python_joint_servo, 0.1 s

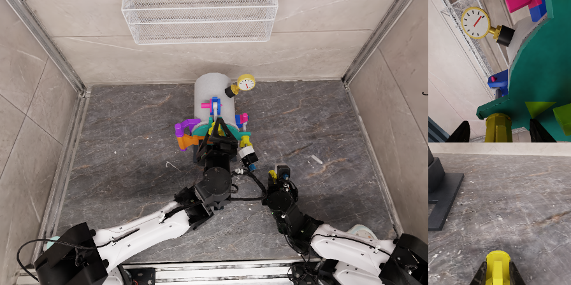R joints 45 77 13 31 40 22, 288 -176 74, 91 -1 -43, 0 -100 1, 21. L joints -57 93 56 41 -58 117, 352 15 291, 100 0 1, 1 41 -91, 54. Camera 33 30 838, 45 -2 -89, -4 -100 0
right.servo_j([0.782, 1.344, 0.231, 0.542, 0.691, 0.384])
right.gripper.move(0.021)
left.servo_j([-0.992, 1.631, 0.973, 0.707, -1.015, 2.040])
left.gripper.move(0.054)

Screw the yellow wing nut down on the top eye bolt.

right.gripper.move(0.010)
left.servo_j([-1.001, 1.624, 0.954, 0.732, -1.012, 1.669])
left.gripper.move(0.056)
